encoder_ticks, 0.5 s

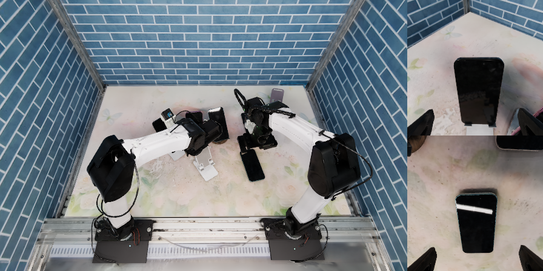R joints 23 98 75 -65 1 10, 291 -189 94, 2 0 -100, 20 -98 0, 92. L joints -49 104 80 -66 -59 -90, 327 148 167, 65 56 -52, 65 -76 -1, 93. Camera -132 21 854, 54 -1 -84, -1 -100 0
2306,3165,2897,1313,2058,2163,92,1489,3234,2957,1296,1376,1021,93

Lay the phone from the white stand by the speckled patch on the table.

2306,3165,2897,1313,2058,2163,93,1498,3235,2955,1308,1368,1037,93
